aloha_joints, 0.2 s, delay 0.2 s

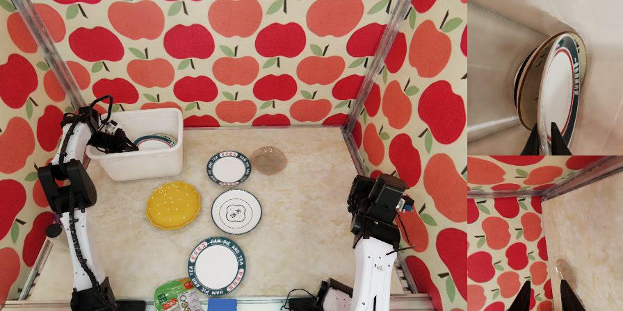R joints -28 48 39 -19 -12 84, 288 -413 220, 86 -22 -46, -45 11 -89, 32. L joints 14 142 135 -71 40 -13, 534 326 105, 31 -59 -75, 26 -70 66, 13. Camera -140 -54 858, 64 0 -76, -1 -100 -1
[0.248, 2.486, 2.364, -1.234, 0.706, -0.222, 0.14, -0.483, 0.835, 0.681, -0.336, -0.211, 1.464, 0.34]

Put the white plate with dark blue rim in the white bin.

[0.235, 2.480, 2.316, -1.195, 0.635, -0.220, 0.19, -0.483, 0.835, 0.681, -0.336, -0.211, 1.464, 0.35]
